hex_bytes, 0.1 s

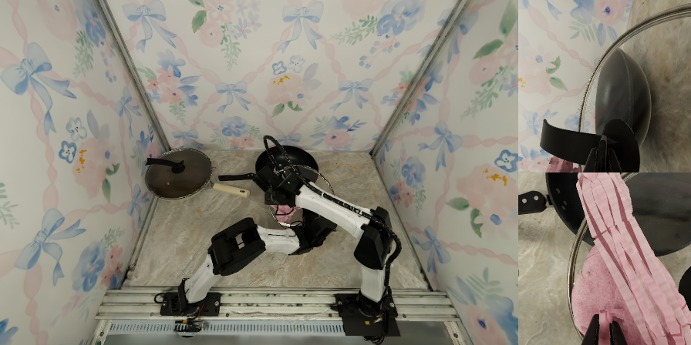R 80 710 462, 3 84 54, 100 -1 -4, 8. L 211 731 457, 10 18 98, 13 97 -20, 7. Camera 882, 1 77 63, 100 -1 0

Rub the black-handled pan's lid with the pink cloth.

8097F3801800800800FFF7F77FD80A800800800FFF
